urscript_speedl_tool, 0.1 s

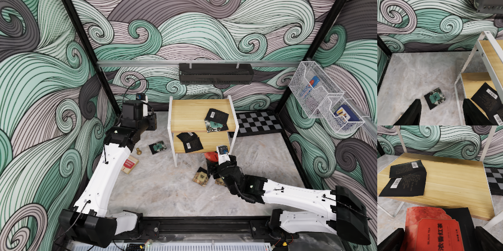R 129 695 389, -25 40 88, 96 0 27, 87. L -175 548 509, 7 54 84, 100 -5 -5, 53. Camera 890, 0 76 64, 100 0 0

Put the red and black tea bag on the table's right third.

speedl(in_tool([0.000, 0.000, 0.000, 0.00, 0.00, 0.00]), a=5) # right
rq_move(29) # right
speedl(in_tool([0.000, 0.006, -0.001, 0.00, 0.00, 0.00]), a=5) # left
rq_move(116) # left
